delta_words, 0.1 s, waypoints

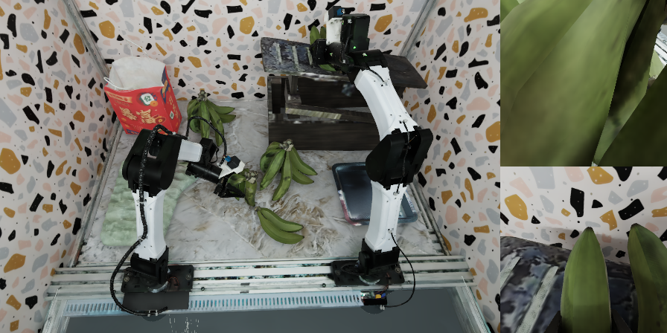R 210 494 784, -30 39 87, 95 14 27, 35. L -19 800 454, 90 33 -28, -25 -15 -96, 60. Camera 851, 0 83 56, 100 0 0

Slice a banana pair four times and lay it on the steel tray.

R right 65 up 15 away 6 tipaway 3 cw 4 close 7 L right 0 tipaway 0 close 6
